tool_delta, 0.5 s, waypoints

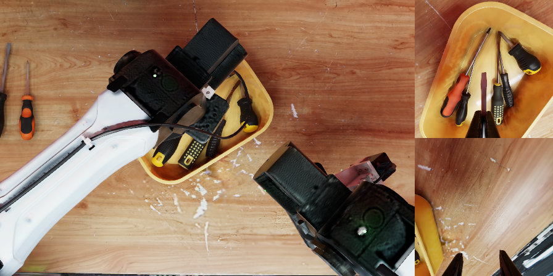R 142 637 16, 0 99 17, 51 14 -85, 40. L -21 651 160, 11 98 18, 83 1 -55, 5. Camera 757, 0 99 17, 100 0 0

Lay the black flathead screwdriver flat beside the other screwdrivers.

R500500500500500500501 L433324506509499457495
